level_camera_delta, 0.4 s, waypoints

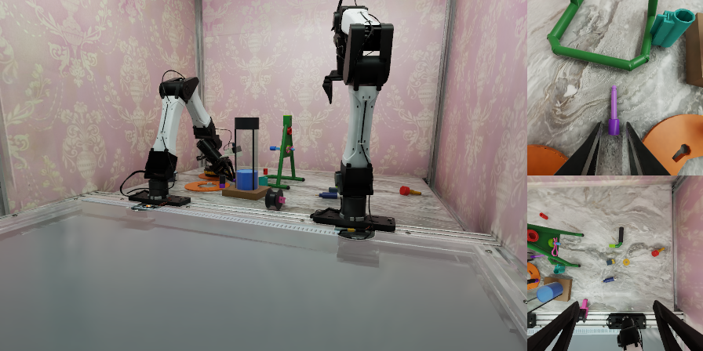R 268 -56 1024, 14 91 40, 94 1 -35, 94. L -133 251 1273, 65 75 -14, -21 1 -98, 31. Camera 273, 0 19 98, 100 0 0

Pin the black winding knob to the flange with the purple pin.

R500500500500500500500 L499502500500499501501
